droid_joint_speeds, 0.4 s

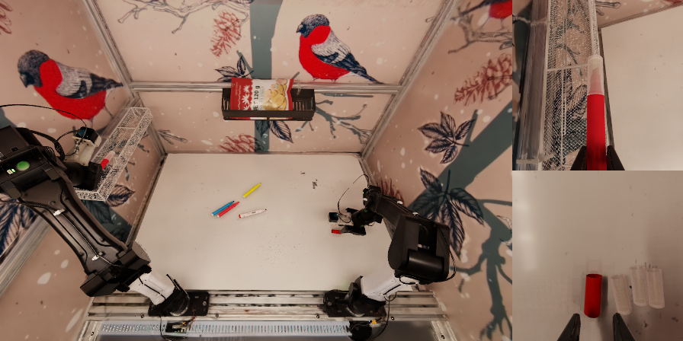R joints -16 94 54 -49 -19 -103, 271 -325 45, 8 31 -95, 100 -7 6, 27. L joints 47 94 134 -92 22 50, 269 497 415, 65 16 -74, -8 -96 -28, 14. Camera -100 46 874, 64 0 -77, 0 -100 1

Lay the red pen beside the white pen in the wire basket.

[0.00, 0.00, 0.00, 0.00, -0.01, 0.00, 0.70, 0.04, 0.06, 0.04, 0.02, -0.04, 0.02, 1.00]
